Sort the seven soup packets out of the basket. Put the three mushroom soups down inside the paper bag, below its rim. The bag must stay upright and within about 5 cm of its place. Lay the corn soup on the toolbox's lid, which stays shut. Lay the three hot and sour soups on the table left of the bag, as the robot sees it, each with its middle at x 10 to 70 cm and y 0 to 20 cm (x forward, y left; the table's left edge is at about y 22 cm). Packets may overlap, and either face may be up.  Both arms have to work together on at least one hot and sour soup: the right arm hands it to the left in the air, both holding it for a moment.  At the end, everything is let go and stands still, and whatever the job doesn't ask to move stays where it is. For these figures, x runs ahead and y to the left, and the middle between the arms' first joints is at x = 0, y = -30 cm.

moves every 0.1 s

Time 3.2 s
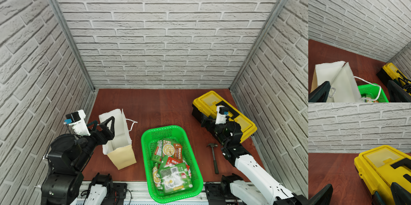C550 R581666369484515598599508514089 L454622330524518595587452487088

R498499495498497498495 L502494499498502504494
R496498490495494495495 L504489499496503507494
R492495480492489492488 L506482498492506513488
R490490473490485489488 L507480498490507518488
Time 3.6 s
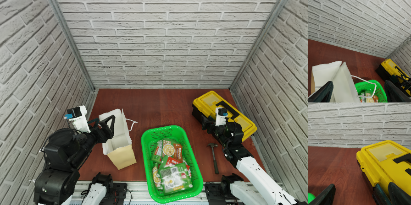C550 R580668365480522595598505520077 L456617330528523593589456484076

R488486469489482487488 L503490497487506522488
R487490466486480486488 L501503496484506524488
R486499464483478485488 L496516495482504525488
R486503462482478485488 L495520493481504525488
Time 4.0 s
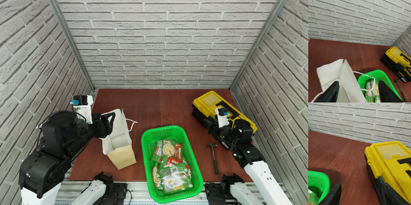C550 R577662356467535588593496536060 L459613330530541586594472481058

R486504460482477485488 L495526491480505525488
R486502458482477486488 L493529489480505525488
R487501457483477486488 L488532489482503522488
R488501456483476487492 L487533488484502518488
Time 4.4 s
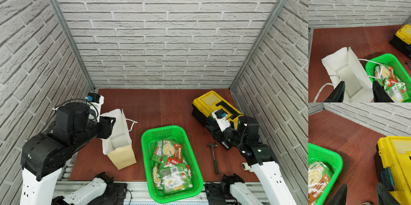C550 R574660346457552574583490555043 L460620329524562574597488478039

R489502455482476487500 L488523489490501512488
R490502454482476488500 L491513492495501508488
R490500453482476488500 L493507495497500505488
R491499454484477490500 L494505498498499504488
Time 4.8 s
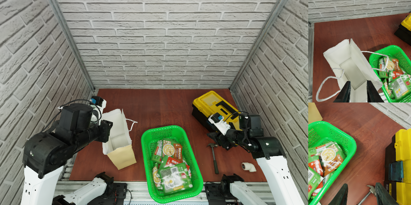C550 R573660336452569554569491572041 L459624327522568570597492477021

R493499463487482493500 L495504498499499503488
R494500467489484494500 L496503499500499503490
R494499470490485495500 L496502500500499502492
R494496473491486496500 L497502499500500502494
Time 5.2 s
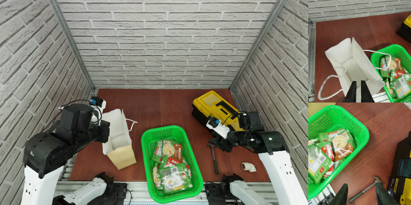C550 R572661328451578539557495582041 L458625327520569570597494478003

R495494476493488497500 L499501499500500501495
R496495480494490498500
R496495481495491498500
R496495482495492498500
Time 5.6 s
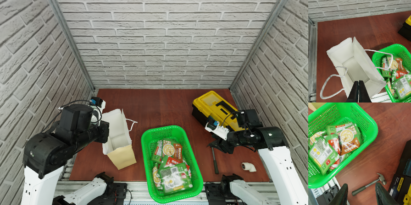C550 R571661324451582530550498587041 L457625327519569570598496479000

R496494482495492498500 L501500500500500499504
R498494484495493498500
R499495488496495499500
R500496490498496499500
